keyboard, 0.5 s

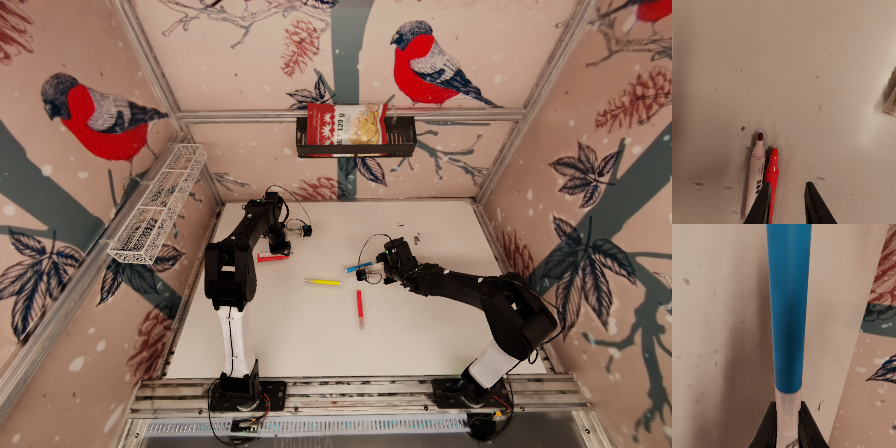R 148 808 501, -28 70 66, -20 -71 67, 14. L -182 807 550, 16 98 9, 25 5 -97, 23. Camera 881, 0 77 64, 100 0 0

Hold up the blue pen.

R> d27 f4 s11 k16 e7 l5 x14 L> a60 f22 w16 e4 x1
